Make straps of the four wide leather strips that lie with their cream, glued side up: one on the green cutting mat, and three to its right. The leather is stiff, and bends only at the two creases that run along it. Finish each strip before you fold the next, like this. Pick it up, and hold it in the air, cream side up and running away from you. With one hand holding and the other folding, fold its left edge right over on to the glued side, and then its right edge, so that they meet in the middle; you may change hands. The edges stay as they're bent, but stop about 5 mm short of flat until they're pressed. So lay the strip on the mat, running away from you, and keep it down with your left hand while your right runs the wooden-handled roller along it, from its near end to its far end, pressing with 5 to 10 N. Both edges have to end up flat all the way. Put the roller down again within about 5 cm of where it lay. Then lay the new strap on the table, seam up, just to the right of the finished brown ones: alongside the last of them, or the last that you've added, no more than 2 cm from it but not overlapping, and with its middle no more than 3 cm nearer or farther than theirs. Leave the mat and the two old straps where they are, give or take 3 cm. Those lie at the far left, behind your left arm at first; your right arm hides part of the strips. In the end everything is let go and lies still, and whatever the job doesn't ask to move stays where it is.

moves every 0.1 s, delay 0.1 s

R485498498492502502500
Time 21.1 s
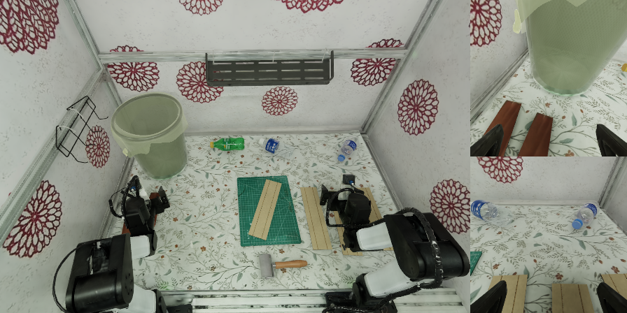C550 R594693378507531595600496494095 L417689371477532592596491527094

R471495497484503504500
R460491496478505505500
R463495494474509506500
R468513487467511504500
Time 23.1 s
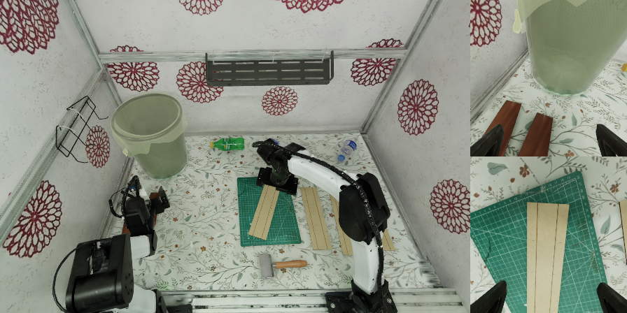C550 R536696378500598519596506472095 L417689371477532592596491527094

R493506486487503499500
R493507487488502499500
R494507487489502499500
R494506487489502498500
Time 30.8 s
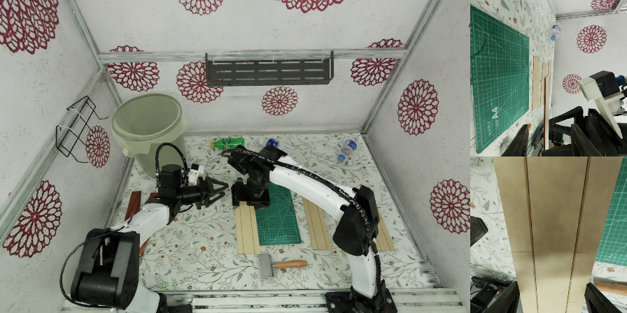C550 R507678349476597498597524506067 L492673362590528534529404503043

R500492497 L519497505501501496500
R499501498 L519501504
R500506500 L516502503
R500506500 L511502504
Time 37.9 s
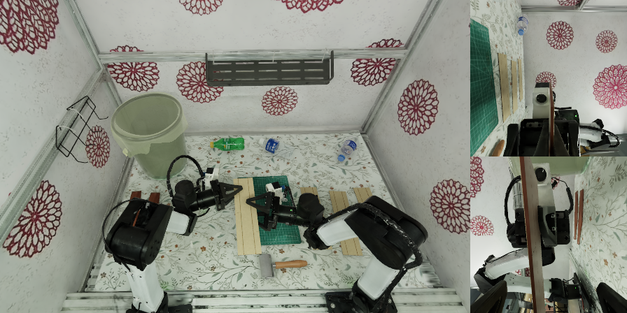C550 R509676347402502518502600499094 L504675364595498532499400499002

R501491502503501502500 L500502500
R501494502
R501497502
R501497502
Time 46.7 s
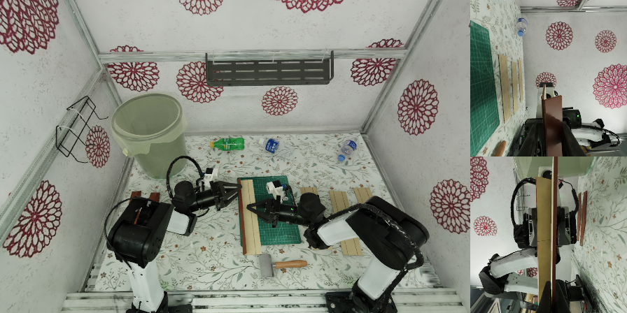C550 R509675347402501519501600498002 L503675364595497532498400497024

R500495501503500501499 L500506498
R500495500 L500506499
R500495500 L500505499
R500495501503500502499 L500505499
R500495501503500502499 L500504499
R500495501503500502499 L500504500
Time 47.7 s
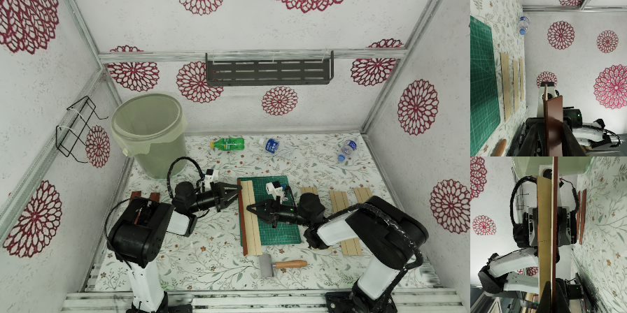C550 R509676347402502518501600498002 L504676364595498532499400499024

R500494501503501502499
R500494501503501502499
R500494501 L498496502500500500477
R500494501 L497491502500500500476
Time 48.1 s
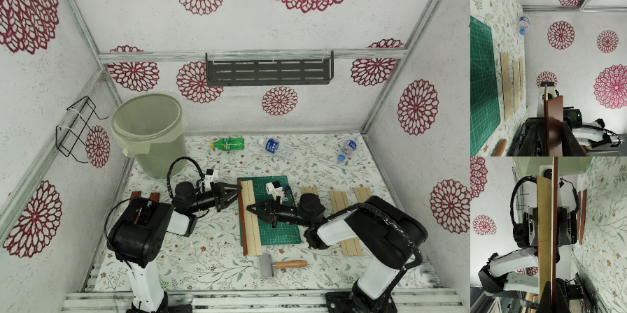C550 R509676347402501518501600498002 L504676363595498532499400499018

R500494502 L497491502500500500489
R500495501 L498490502
R500496501 L498492502
R500497502 L498493502
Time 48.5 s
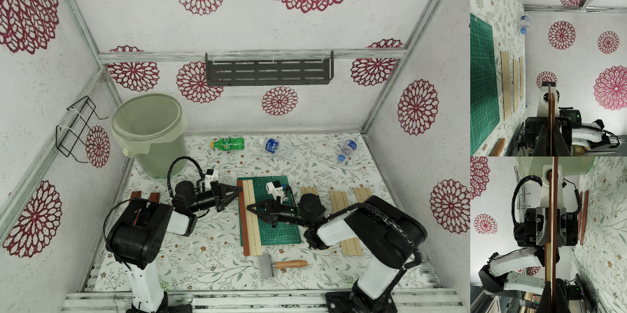C550 R509675347402500519500600500002 L504676363595499532499400501004

R500497502 L498492502
R500497501 L498492501
R500497501 L498492502
R500497501 L498492502
R500494500500500496540 L498492502502500501497
R500490499500499492540 L498492501
R499492498498497484540 L497489501503499502497
R499504497494496476536 L498488502505499504497
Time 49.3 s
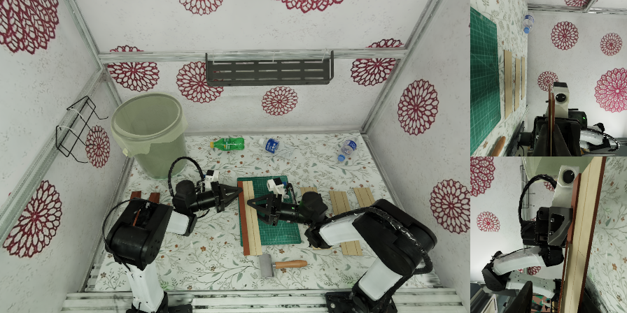C550 R509670347402500519501600505045 L504676363595501532500400503004

R498512495492496470528 L498494501503500505497
R499522492489496466510 L499497500503501506497
R500528490488496464500 L500500498502501506497
R502527489489496464500 L500501498502501507497
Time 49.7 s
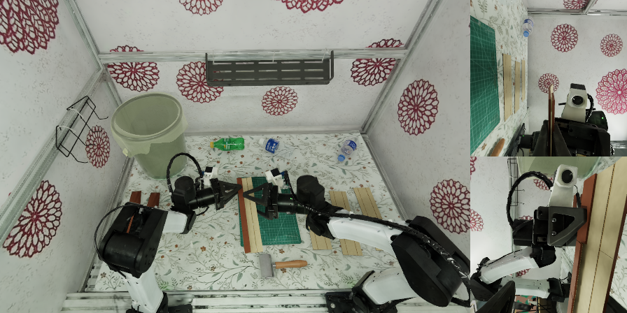C550 R507665348403519517520598506077 L503674364594504534503400502004

R504525486489495464500 L501500498503502507497
R505522484490495464500 L500498499503502507497
R505523482490494465500 L500499498503502507497
R505526481489493465500 L500502498502501507497
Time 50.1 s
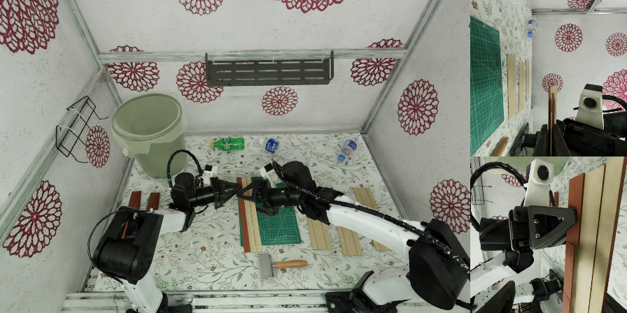C550 R505665348413546516547588504077 L503673365594508533508400502004

R505529479489493465500 L501504497502501507497
R506527478489493466500 L501503499502501507497
R507524477489493466500 L501500499503501507497
R508523477489493467500 L501498500504500507497
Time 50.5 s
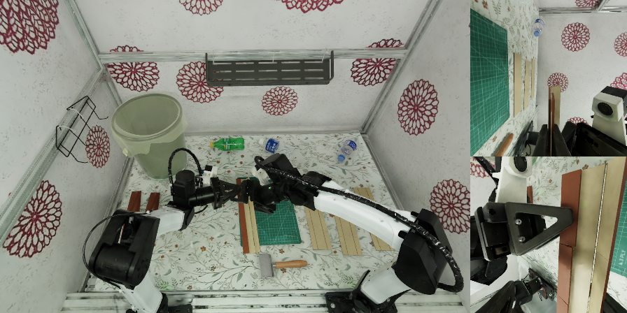C550 R503669348430570513571571504077 L502674364594515532514401504004

R514523478489493467500 L501497500504500507497
R520524480488493467500 L502497500504500507497
R525522481488494469500 L503496500504500507497
R528523480487494470500 L504493501504501506497
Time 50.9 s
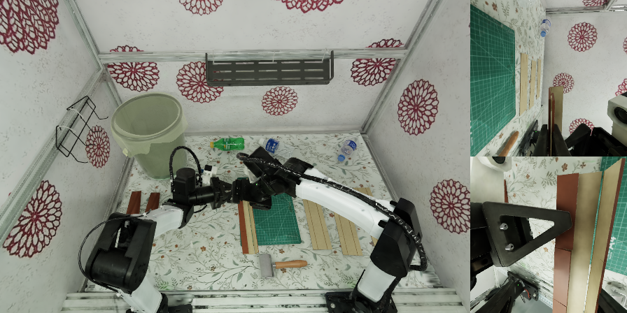C550 R502670349449585512586551507077 L502676364592521532520402506004

R530521478486495473500 L505489501506501504497
R535526474483496473500 L505480504509501501497
R540537469479498472500 L503473509511500499497
R537539465478499474500 L503470510512499498497
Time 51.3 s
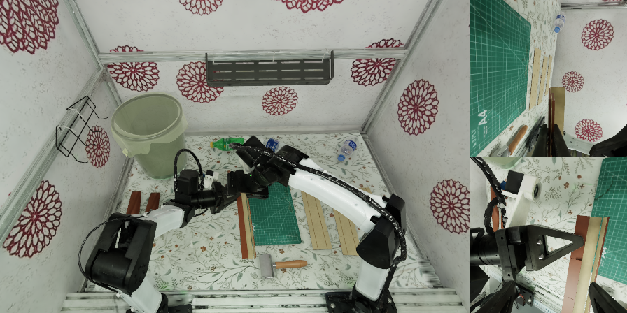C550 R500664354453587517588545514077 L502682361591529529527404512005

R533537464478500476500 L503468511513499498497
R530532465478500478500 L503471509512500497497
R527530465479500479500 L503478506509500498497
R526531464478500479500 L502488504505500498497
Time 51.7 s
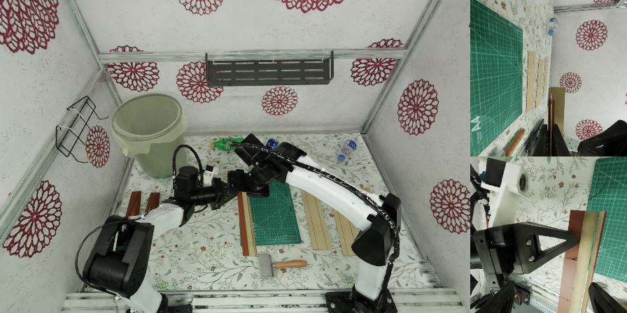C550 R501663354457589517590541514077 L502675364591525532526403503005

R526533463478500479500 L501496501
R528536463478500479500
R530537464478501479500
R531538464478501479500
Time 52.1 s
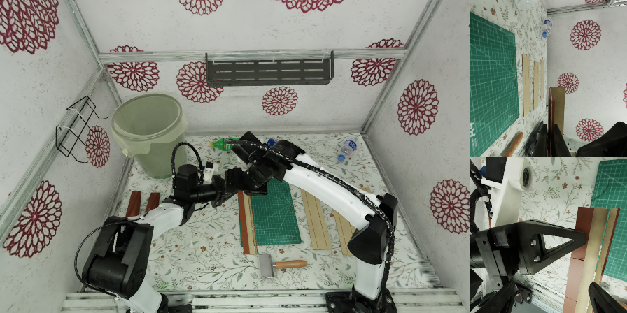C550 R500661354457589516590541514077 L503673364591524533525403500005

R530538465478501480500
R529538465478501480500 L500502499
R529538466478501480500
R529534466479501481500
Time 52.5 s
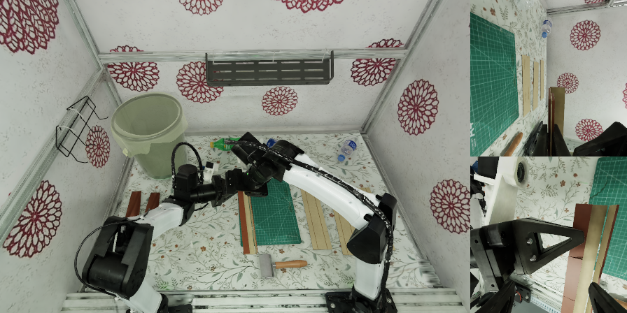C550 R500663353459590514591539514077 L503673364591524533525403501005

R529525469482501484500
R528515472486501486500
R527513476488501487500
R526512479490501488500
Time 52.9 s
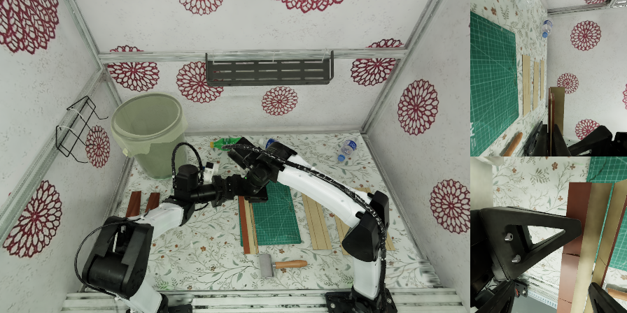C550 R501668350464593507593535510077 L503674364591524533525403501005

R523511482491500489500
R521509485493500490500
R518507488494500492500
R514505491495500493500
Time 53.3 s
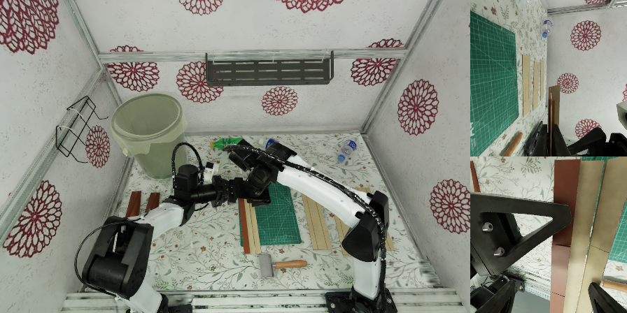C550 R504670347468595502595532509077 L503674364591524533525403501005

R510504494497500495500
R506501497
R500499502
R498499503
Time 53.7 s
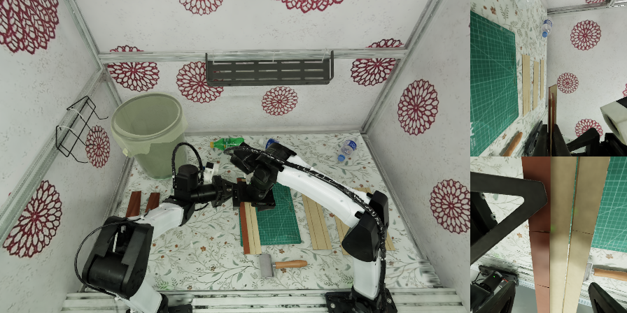C550 R508671344474597497596526507077 L503674364592524533525403501005

R497499503
R497499503
R497499503
R497499503
R498499502
R499499502
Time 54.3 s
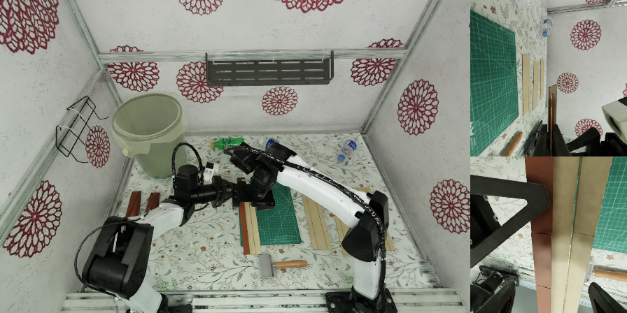C550 R507671344474596498596526507077 L503674364592524532525403501005

hold
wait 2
R502500501500501507500
R504501501500502514500
R504499500500503522500
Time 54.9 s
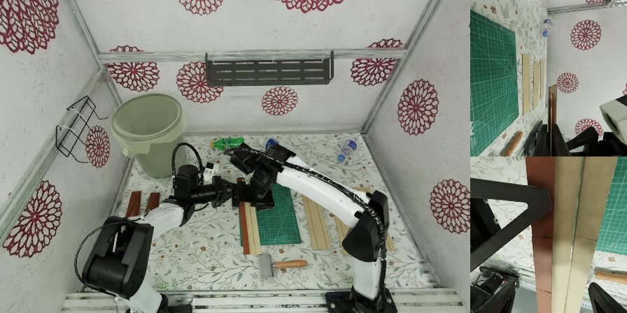C550 R508674344473596497596527507077 L503674364592524532525403501005

R498486504503504530500
R489477506505504535500
R487477506505504534500
R485478506503504531500
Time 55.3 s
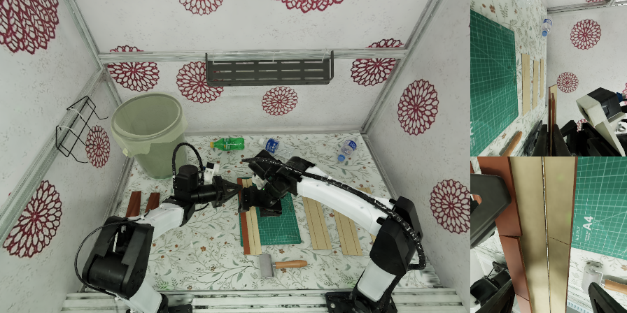C550 R511677343454589499589546503077 L503674364592524532524403501005

R483477505503503529500
R482474505503502524500
R483471503503501520500
R485471503502500513500
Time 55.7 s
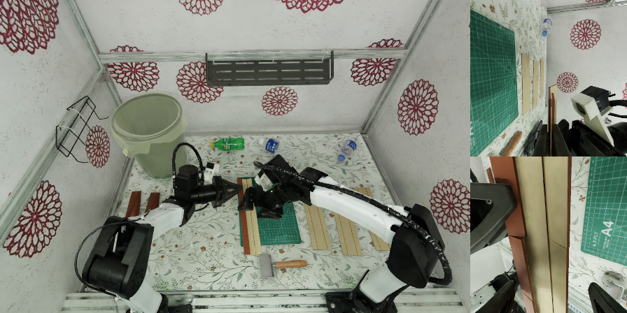C550 R508675344436577502577564500077 L503674364592524532524403501005

R489475501501499506500
R491479500501499499500
R491482499501498494500
R493491498500498489500
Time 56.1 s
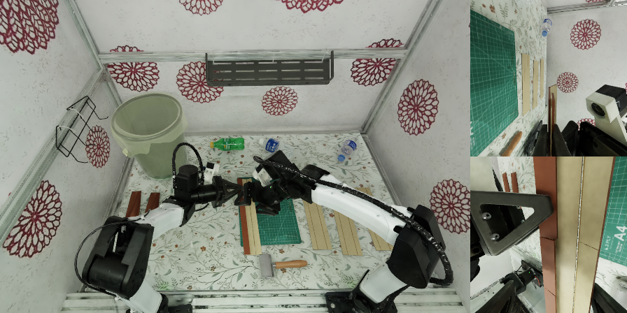C550 R506670346435576504576565501077 L503674364592524532524403501005

R495498495499497487500
R496497495499497487500
R497496495500497488500
R498495495500497491500
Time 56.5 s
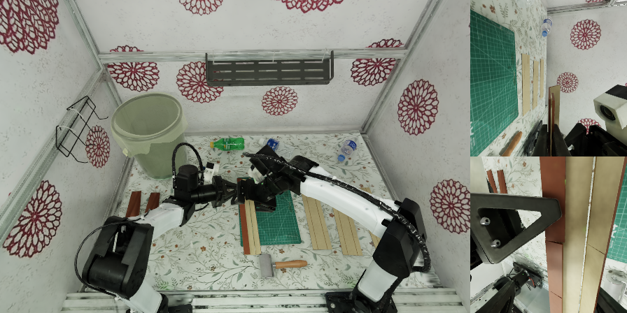C550 R505670346445584502584555501077 L503674364592524532524403501005

R498495495501497493500
R499495496500498496500
R499495496
R499495497
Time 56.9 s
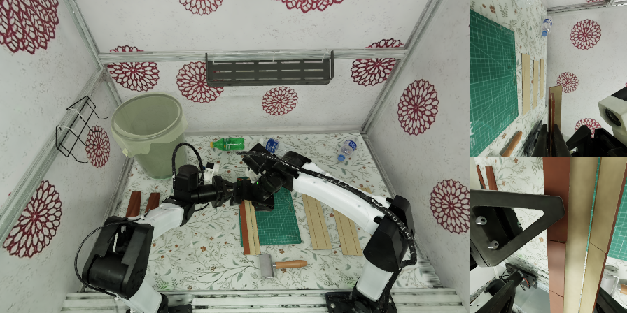C550 R504670345452588501588548502077 L503674364592524532524403501005

R498495497
R497495497
R497496498
R498497499
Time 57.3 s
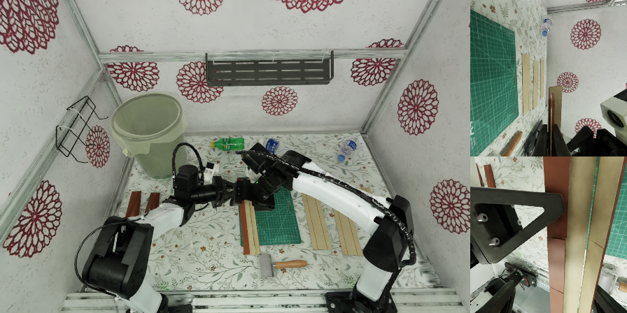C550 R505670345453588501588547503077 L503674364592524532525403501005

R498498499
R498498499
R498498499
R498498500
R498498500
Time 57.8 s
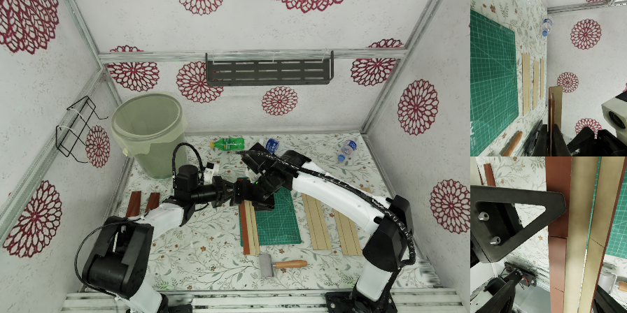C550 R504670345453588501588547503077 L503674364592524532525403501005

R498498500
hold
hold
hold
